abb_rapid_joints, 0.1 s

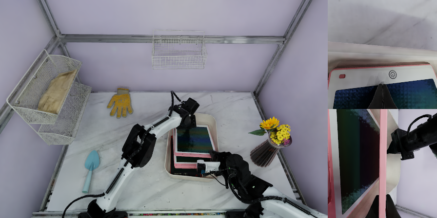R joints 37 45 13 6 15 -73, 250 -162 123, 84 32 -44, 47 0 88, 6. L joints -41 144 126 -45 -3 -40, 456 -83 45, 37 -27 -89, -6 -96 27, 0. Camera -126 65 895, 63 -1 -77, -1 -100 1
T_ROB_R: MoveAbsJ [37.2,45.3,13.0,5.9,15.2,-72.7], vmax, fine, tool0;
T_ROB_R: g_MoveTo 5.9;
T_ROB_L: MoveAbsJ [-41.1,144.4,126.2,-44.8,-2.6,-39.7], vmax, fine, tool0;
T_ROB_L: g_MoveTo 0.0;

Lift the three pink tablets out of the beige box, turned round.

T_ROB_R: MoveAbsJ [37.7,45.5,13.4,6.4,15.3,-72.6], vmax, fine, tool0;
T_ROB_R: g_MoveTo 0.0;
T_ROB_L: MoveAbsJ [-40.5,145.4,126.2,-47.2,-3.6,-39.6], vmax, fine, tool0;
